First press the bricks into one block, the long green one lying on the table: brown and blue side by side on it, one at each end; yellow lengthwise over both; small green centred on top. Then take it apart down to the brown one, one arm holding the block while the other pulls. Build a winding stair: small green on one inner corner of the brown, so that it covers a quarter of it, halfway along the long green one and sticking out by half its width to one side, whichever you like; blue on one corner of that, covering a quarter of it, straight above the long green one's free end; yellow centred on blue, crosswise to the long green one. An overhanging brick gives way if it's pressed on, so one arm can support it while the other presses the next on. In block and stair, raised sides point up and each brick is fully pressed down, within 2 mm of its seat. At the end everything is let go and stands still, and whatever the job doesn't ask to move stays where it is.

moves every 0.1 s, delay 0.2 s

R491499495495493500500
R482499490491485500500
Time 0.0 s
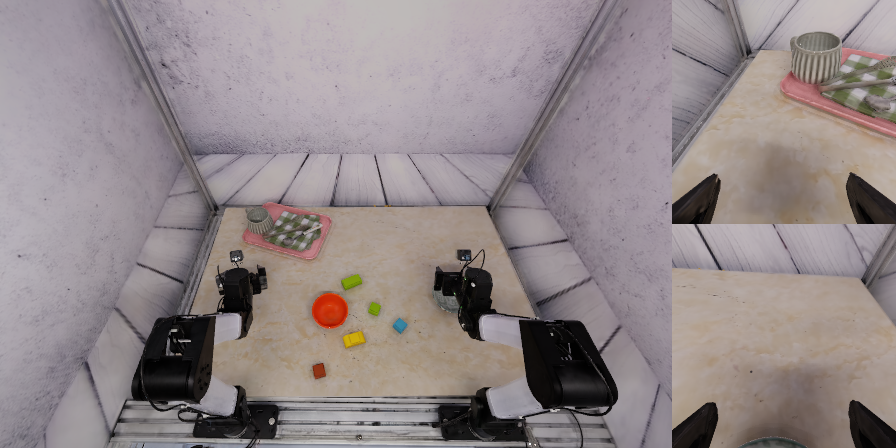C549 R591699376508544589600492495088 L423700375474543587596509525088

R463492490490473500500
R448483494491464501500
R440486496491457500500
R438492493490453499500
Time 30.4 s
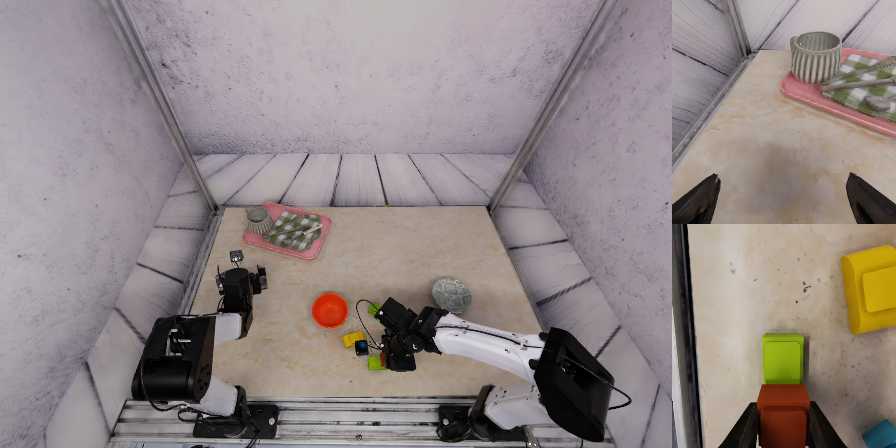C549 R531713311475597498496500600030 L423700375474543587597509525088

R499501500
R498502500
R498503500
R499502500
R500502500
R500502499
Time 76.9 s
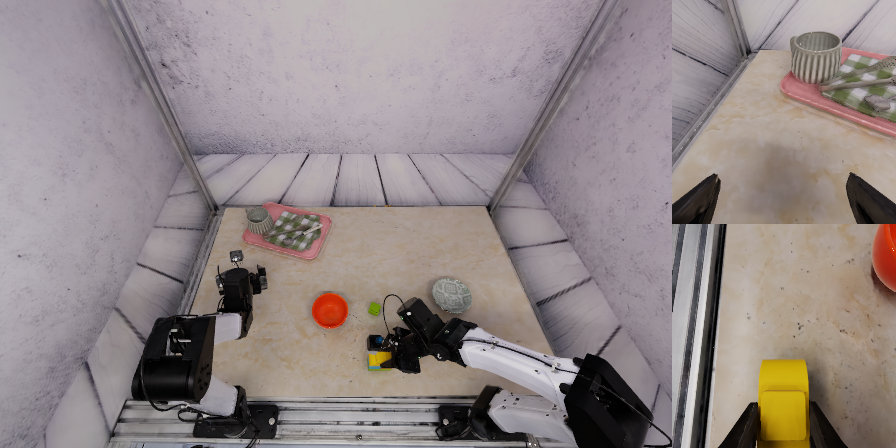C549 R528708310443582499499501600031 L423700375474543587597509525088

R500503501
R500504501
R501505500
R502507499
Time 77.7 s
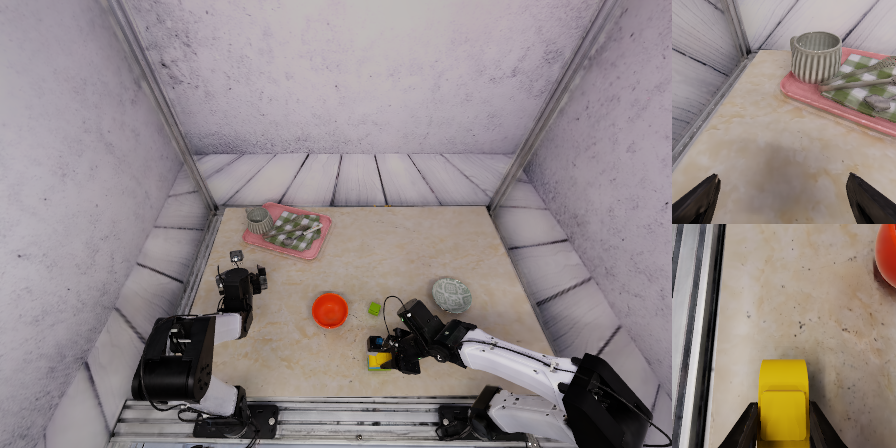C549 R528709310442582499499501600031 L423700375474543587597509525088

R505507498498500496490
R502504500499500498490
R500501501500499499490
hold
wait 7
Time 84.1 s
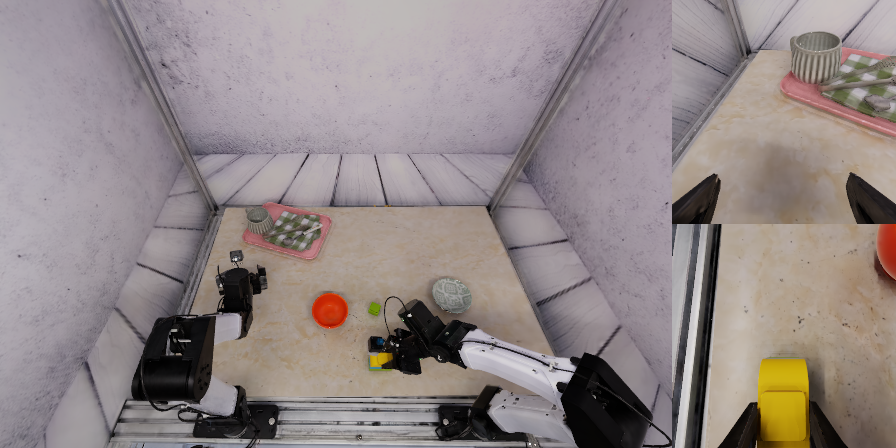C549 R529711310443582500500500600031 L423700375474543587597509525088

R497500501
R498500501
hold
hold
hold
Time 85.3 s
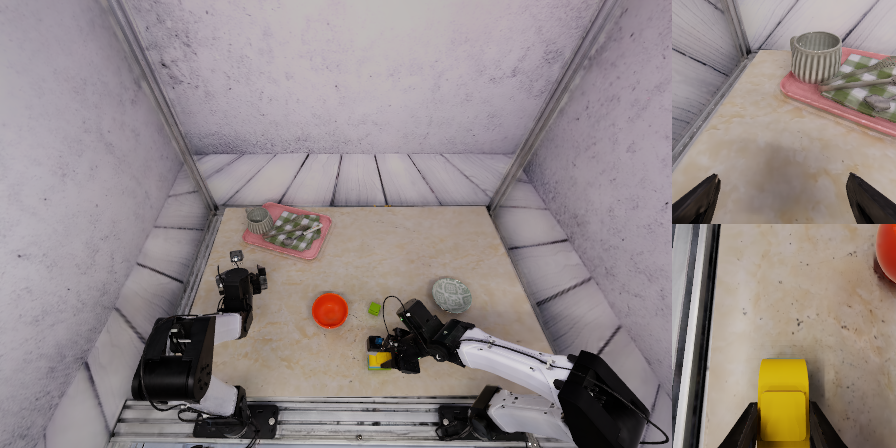C549 R529711310444583499499501600031 L423700375474543587597509525088

R588554442476503456490
R590557440475505461490
R592556440475505458490
R593555439476504454490
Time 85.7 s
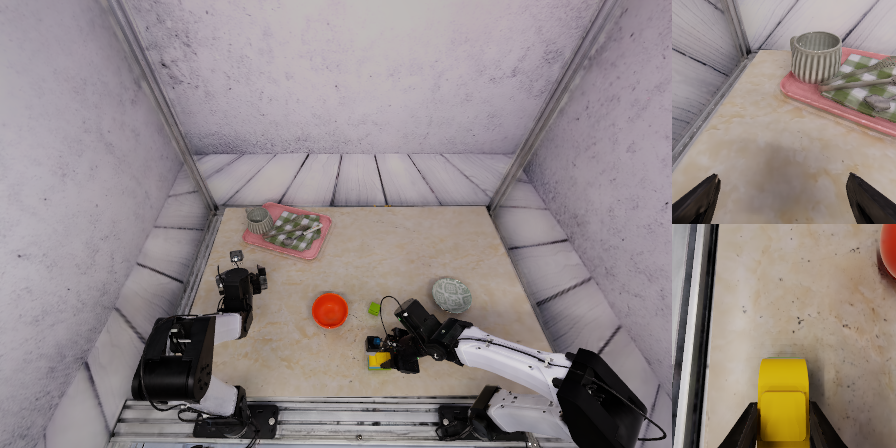C549 R529711310445584499499501600031 L423700375474543587597509525088

R560540459483502468490
R528524479491501485490
R511509491496501494490
R495496500501499504490
R496498500500499503490
R498500499
hold
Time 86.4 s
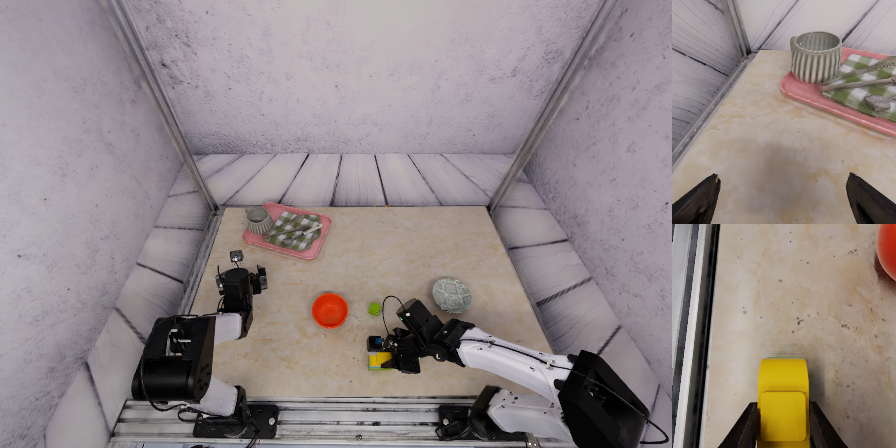C549 R529711310444583499499500600031 L423700375474543587597509525088

R500501498
R500501498
R500501498
R500501497
R500501497
R500501497
R500501498
R501501498
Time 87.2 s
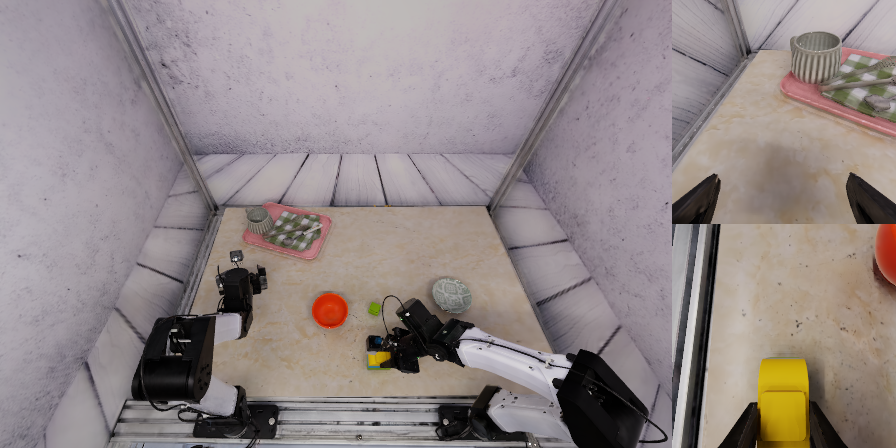C549 R528711310443582499499500600031 L423700375474543587597509525088

R501501498
R501501498
R517514488495501491490
R533527479490503482490
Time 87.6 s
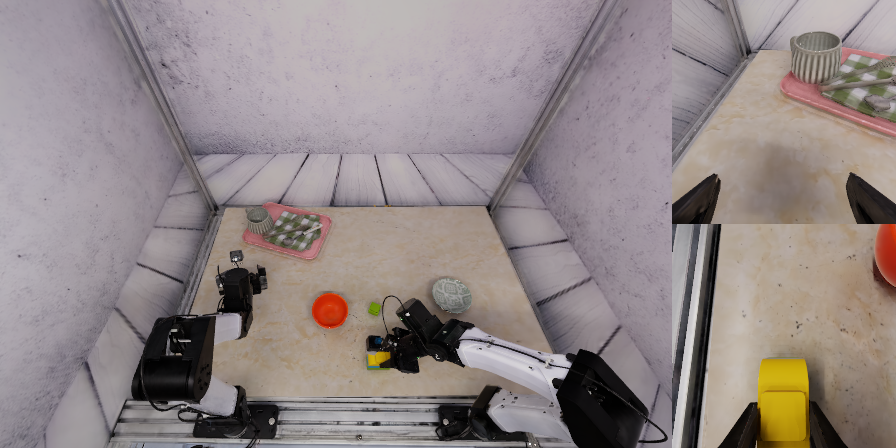C549 R528711310443582499499500600031 L423700375474543587597509525088

R562543461483504467490
R591558444477505452490
R598557438475503447490
R602554435474502444490
R603557433473503448490
R605561430471505452490
R607559431472505450490
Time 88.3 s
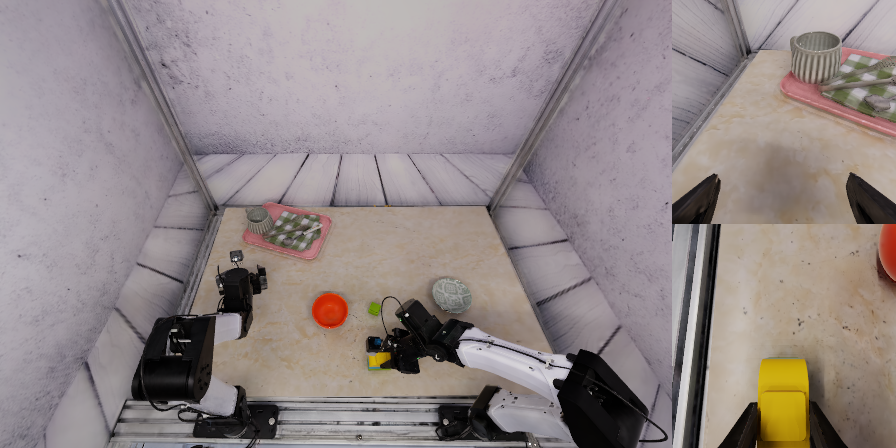C549 R528711310445584499499500600031 L423700375474543587597509525088

R608558430472504446490
R571543453481503463490
R534527476489502481490
R514511490495501492490
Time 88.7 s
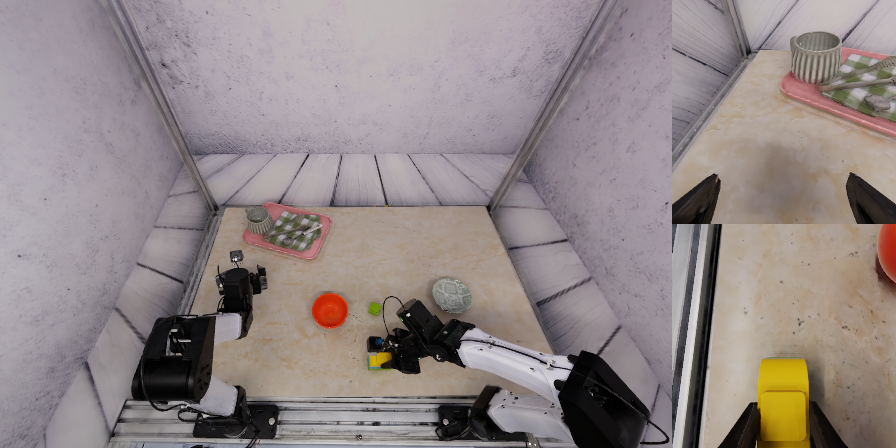C549 R529711310443582499499500600031 L423700375474543587597509525088

R494494502501500503490
R497497501
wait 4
R500501500499501500530
R500501500499501500530
R500500500499501500526
R497494503
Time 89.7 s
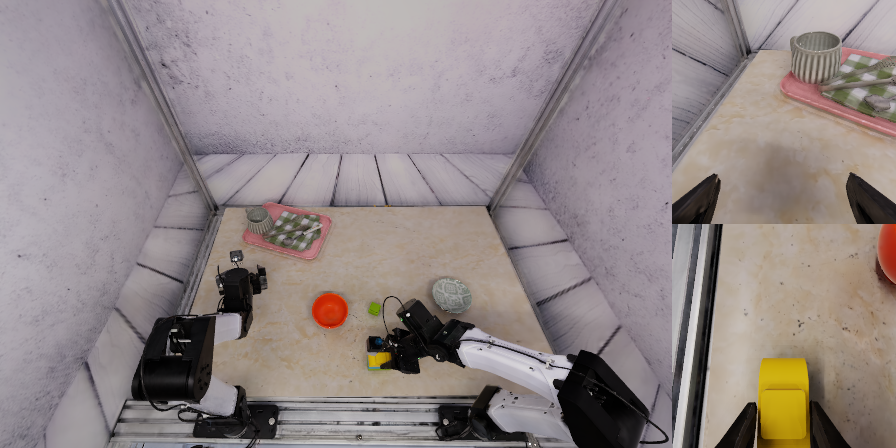C549 R529712309444583497499502600059 L423700375474543587597509525088

R496492504502500502500
R496492504503500502500
R496492504503500502500
R496492504502500502500
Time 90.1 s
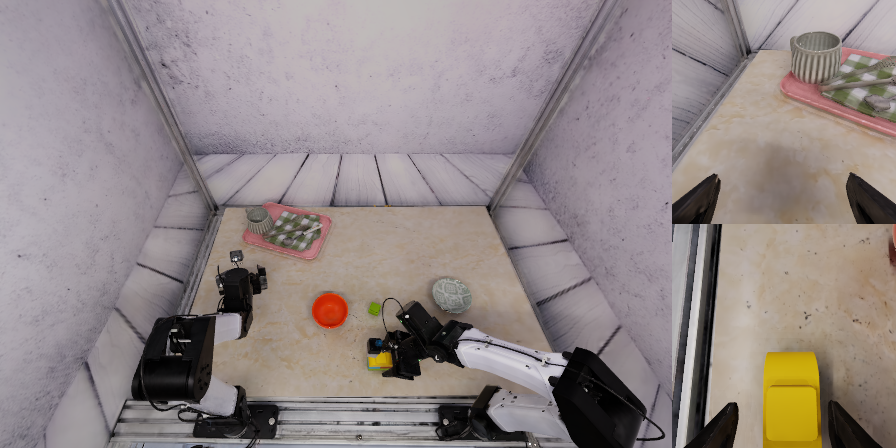C549 R529713309445583497499503600059 L423700375474543587597509525088

R497494504
R497496503
R499499501
hold
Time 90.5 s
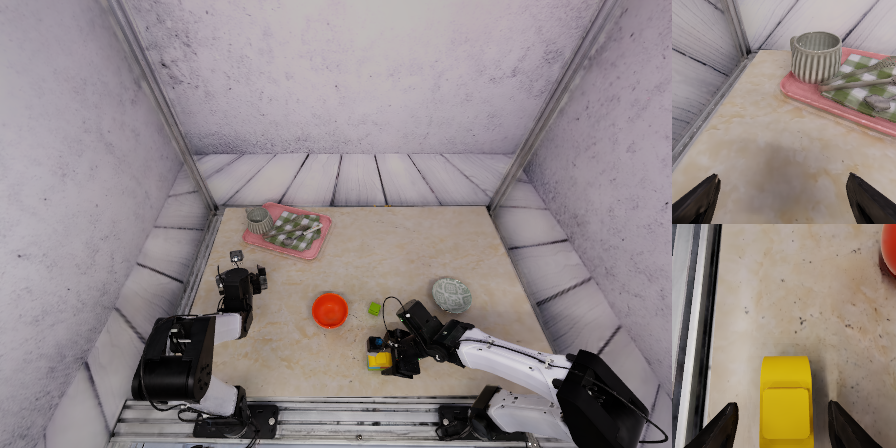C549 R528711310443582499500501600059 L423700375474543587597509525088

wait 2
R505497497499500498500
R509494495497501496500
R511482498497503495500
R511473501499505495500
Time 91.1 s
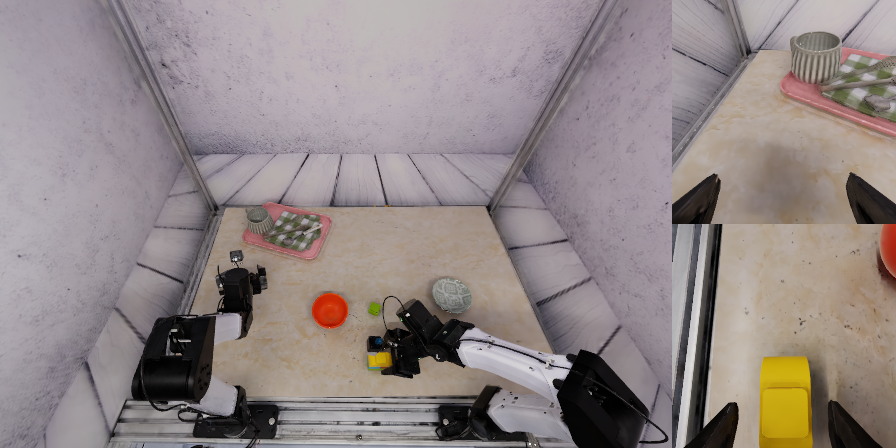C549 R529710309444583498500503600059 L423700375474543587597509525088

R508471522500510493500
R507474540501515491500
R505490560500521488500
R503504568499524486500
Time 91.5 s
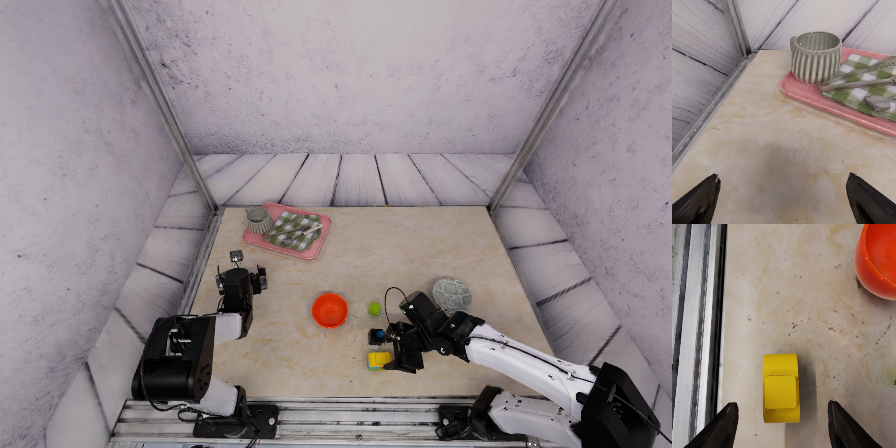C549 R529699315446584503506501600059 L423700375474543587597509525088

R503513566497524486500
R502513563497523487500
R501512558499519491500
R499514553500516493500
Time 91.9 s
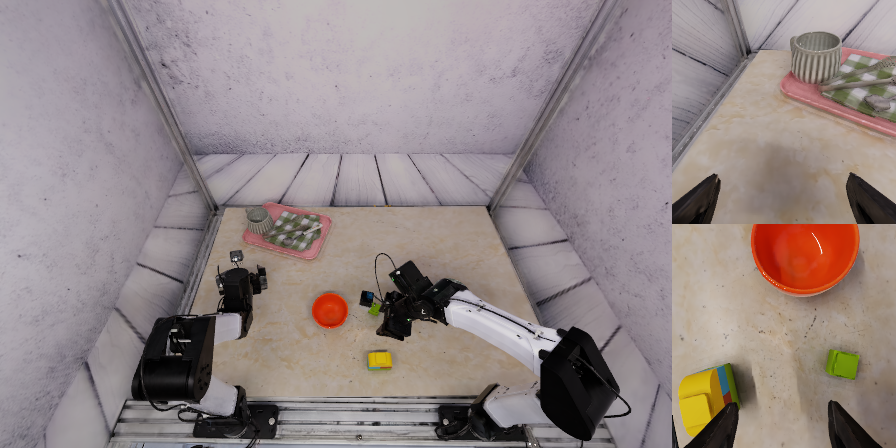C549 R527699336457590512528501596059 L423700375474543587597509525088

R500522540500512494500
R499528531501509496500
R501530518501505497500
R503529512501503498500
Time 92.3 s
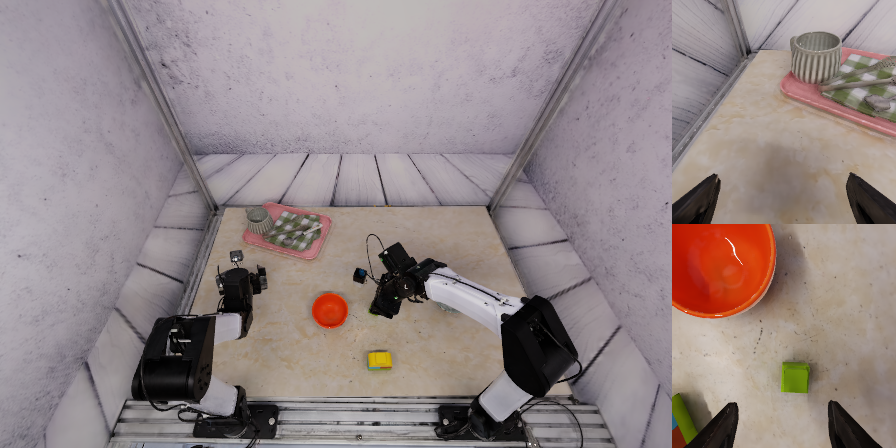C549 R526704349464592515539500592059 L423700375474543587597509525088

R505526506500503498500
R508526500499502497500
R508521499498502497500
R507517499499502497500
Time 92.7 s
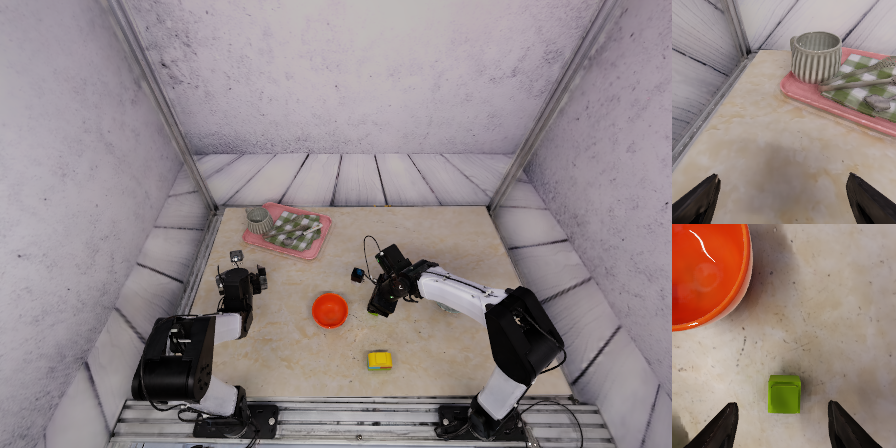C549 R525709352464592516541500591059 L423700375474543587597509525088

R506514501499502497500
R507513500499502497500
R507514499499502497500
R507514499499502497500
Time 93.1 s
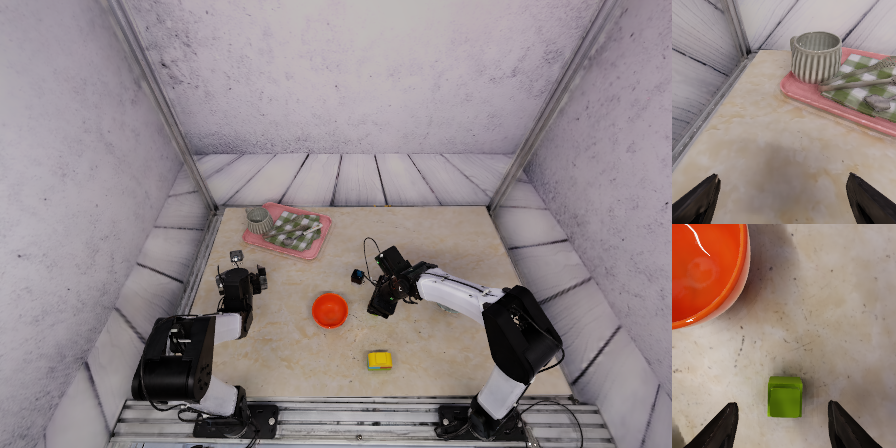C549 R525710352464592516541500591059 L423700375474543587597509525088

R507512499499502497500
R505507500
R502502501
hold
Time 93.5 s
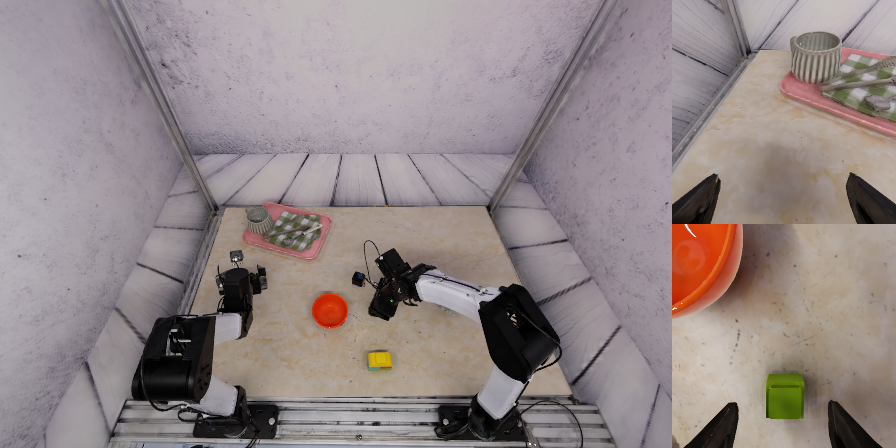C549 R527713351467593516542500591059 L423700375474543587597509525088

hold
hold
hold
R498506501500499501500
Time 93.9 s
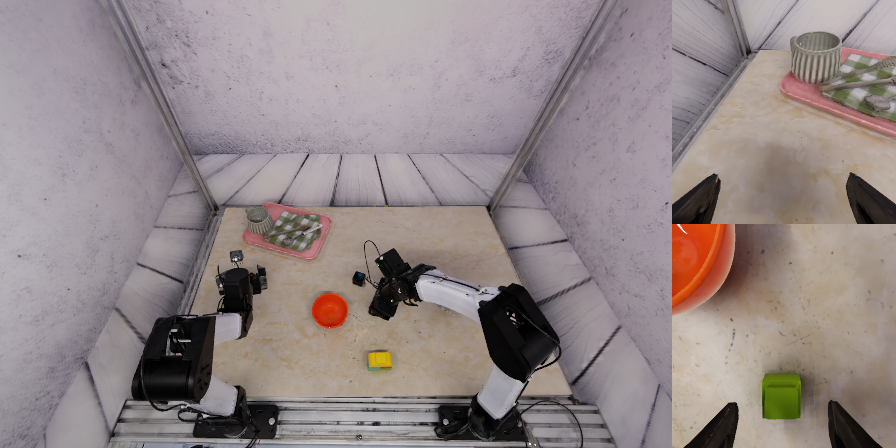C549 R527713352467593516543499590059 L423700375474543587597509525088

R497510503501499501500
R497510502
R497510501
R497508501
R498508501
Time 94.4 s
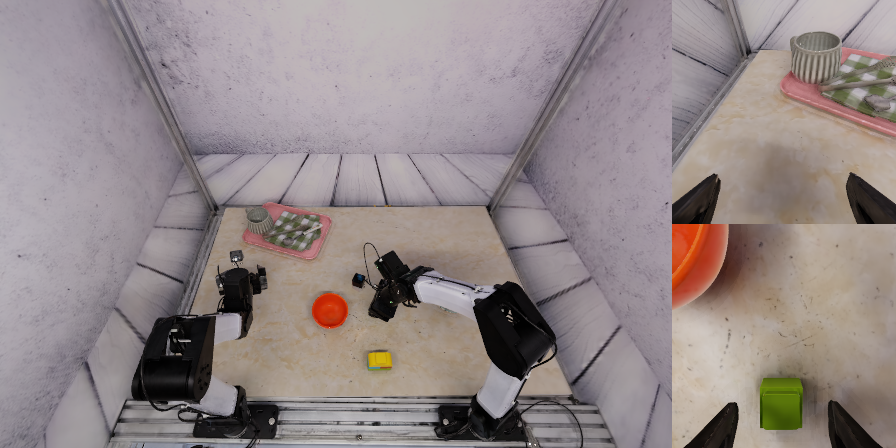C549 R527716352467593516543499591059 L423700375474543587597509525088

R498508500
R499508499
R499507498499499500500
R499507498
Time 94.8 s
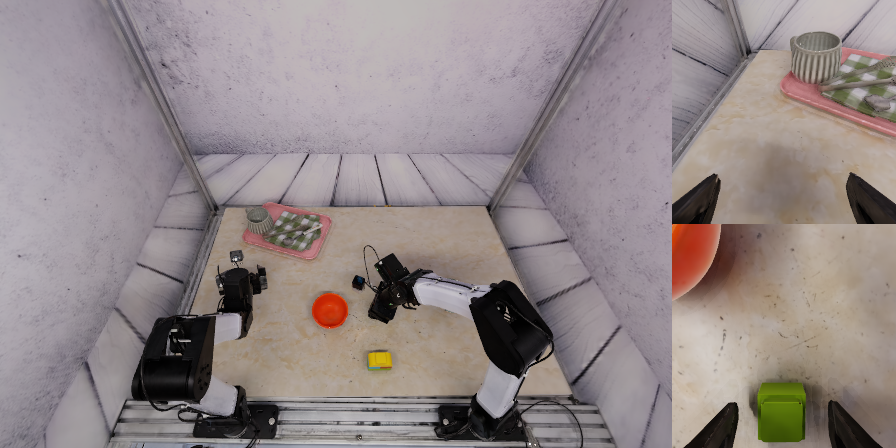C549 R527719351466593517542499591059 L423700375474543587597509525088

R499504499
R498502499
R498500500
hold
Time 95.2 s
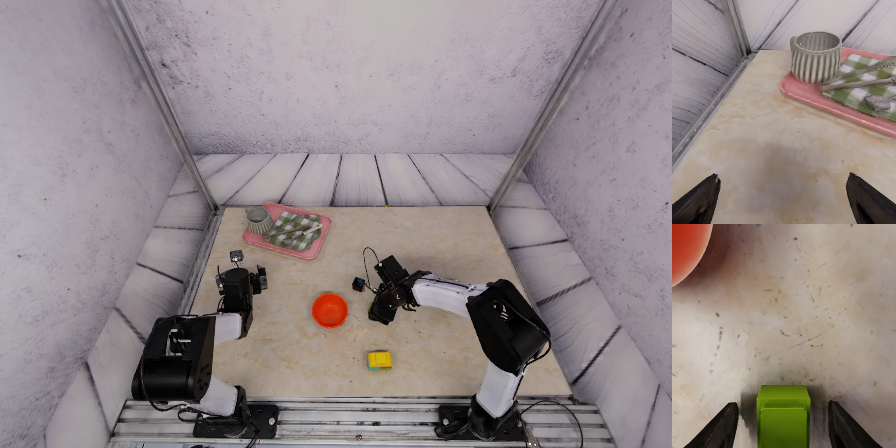C549 R527721351467593516542500591059 L423700375474543587597509525088

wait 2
R499500499500499500460
R499500499500499500460
R499500499500499500460
R499500499500499501470
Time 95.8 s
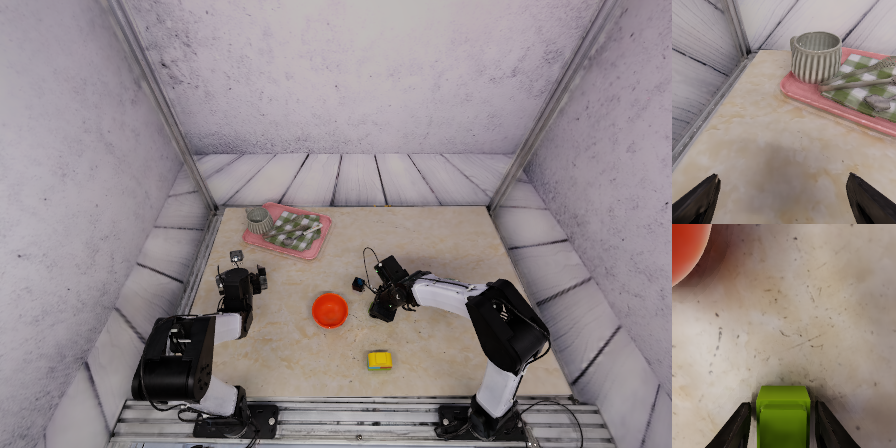C549 R527721351467593516542500591031 L423700375474543587597509525088

R499500499500500501470
R499500499500500500470
hold
hold
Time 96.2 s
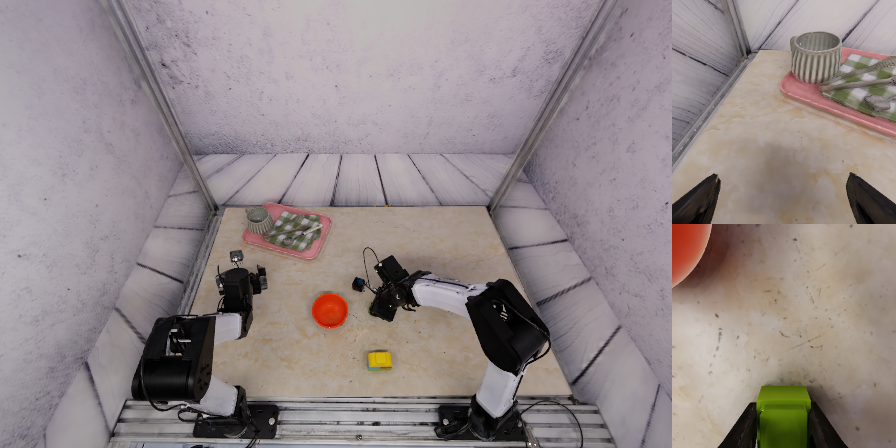C549 R527721351467593516542499591031 L423700375474543587597509525088

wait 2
R503493495498499499490
R506486491496497498490
R505470486496493498490
R503454483497488498490
R500446472500482501490
R498444460503478503490
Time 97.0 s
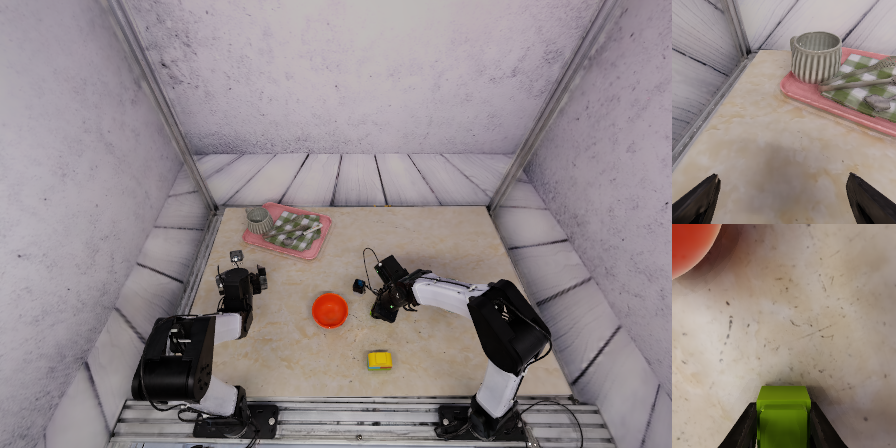C549 R529718348469595510539503592031 L423700375474543587597509525088

R500457446502476502490
R502471437500475501490
R505483438499479499490
R506487443498482499490
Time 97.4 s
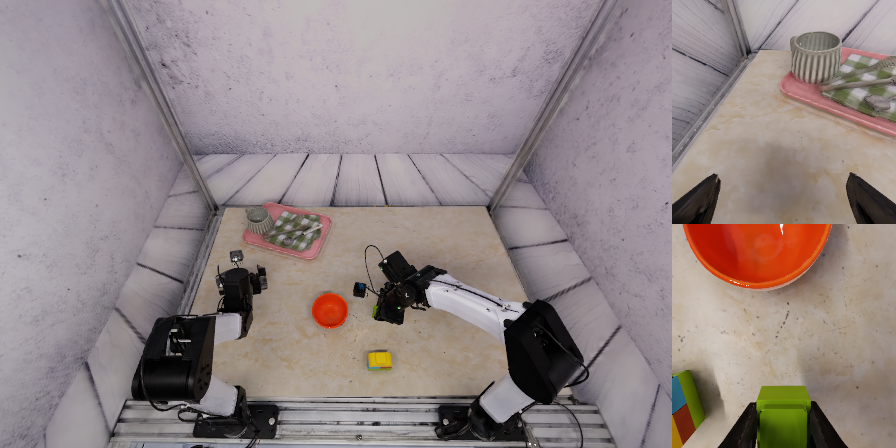C549 R527703336464593507519499598031 L423700375474543587597509525088

R504487452500487500490
R502487459500490501490
R501491466501494501490
R500495471501497501490
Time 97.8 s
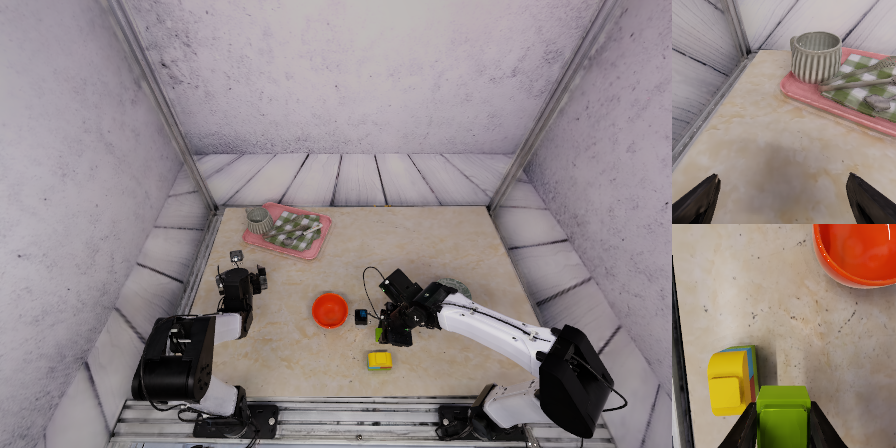C549 R528700320464593501503500600031 L423700375474543587597509525088

R500501481
R500505490501501501490
R499505498
R499504499502501501490
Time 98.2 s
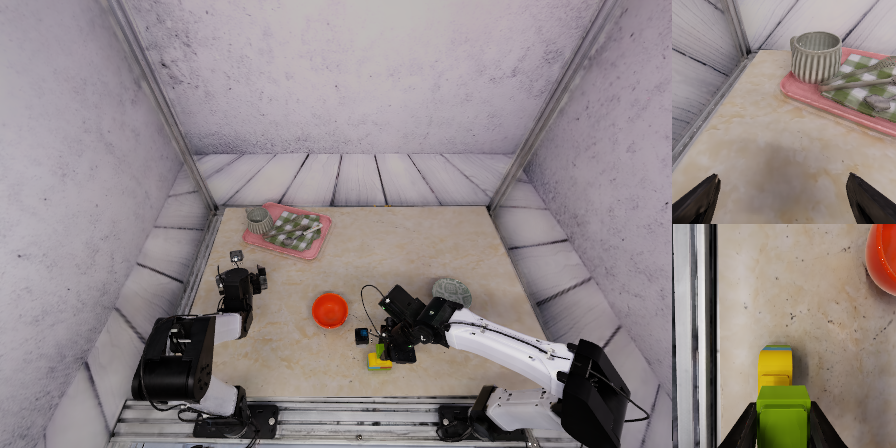C549 R528701311464593498498501600031 L423700375474543587597509525088

R498501500503501501490
R498500500503501501490
R499500500
R499500501
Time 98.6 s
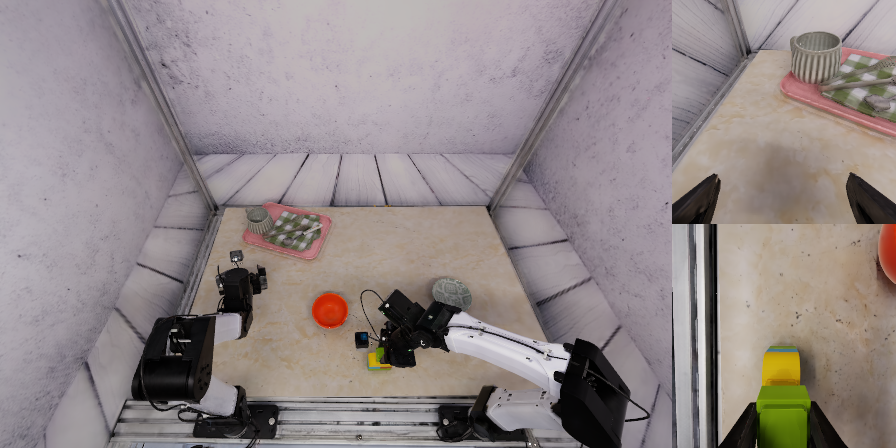C549 R527703310464593498498501600031 L423700375474543587597509525088

R499499501
R499498501
R500498501
R500498501
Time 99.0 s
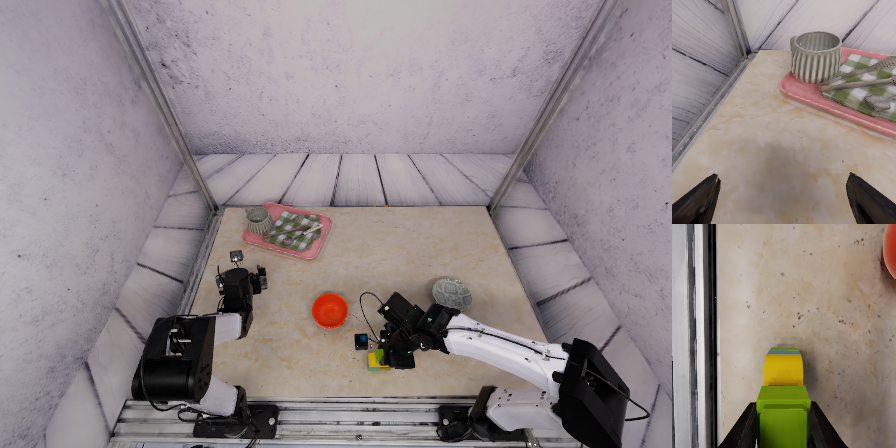C549 R527704310463593498498501600031 L423700375474543587597509525088

R500497502
R500497502
R500497502
R500497502
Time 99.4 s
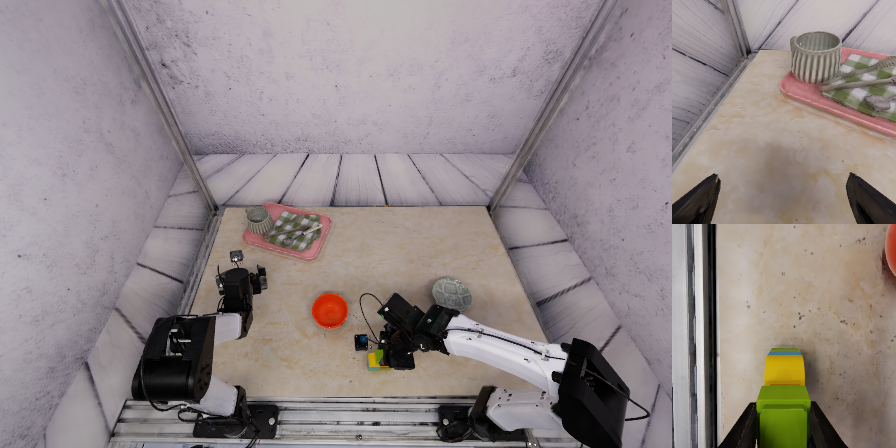C549 R527705310463593498498501600031 L423700375474543587597509525088

R500497501
R500496501
R500497501
hold
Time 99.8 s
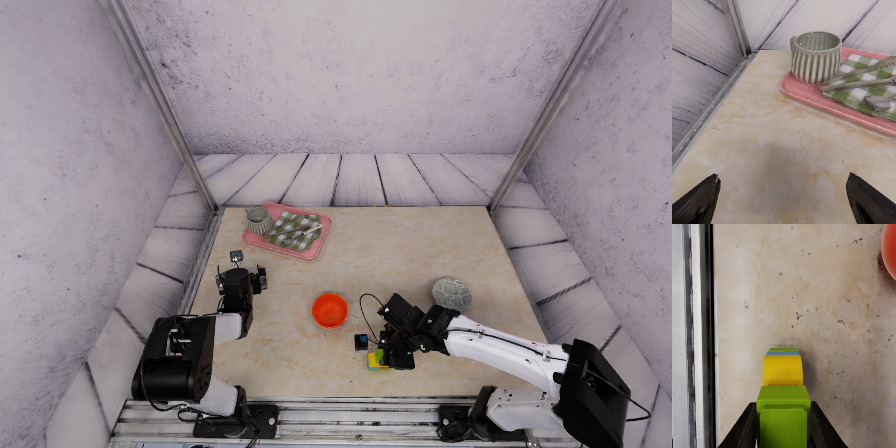C549 R527704310463593500499499600031 L423700375474543587597509525088

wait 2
R500501499
R499503499
R500503499
R500503499
R500503499
